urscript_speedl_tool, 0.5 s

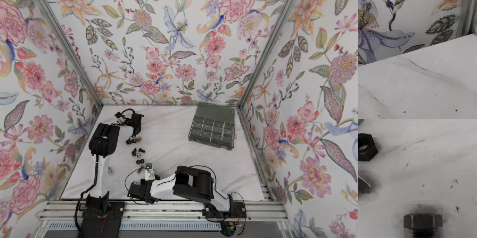R -155 886 310, -11 65 75, 99 1 14, 16. L -428 825 644, -89 20 40, 42 4 91, 35. Camera 899, 0 77 64, 100 0 0

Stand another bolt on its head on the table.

speedl(in_tool([0.031, 0.011, -0.038, -0.03, -0.10, -0.05]), a=5) # right
rq_move(231) # right
speedl(in_tool([-0.055, -0.147, -0.208, -1.05, -0.45, 0.44]), a=5) # left
rq_move(176) # left
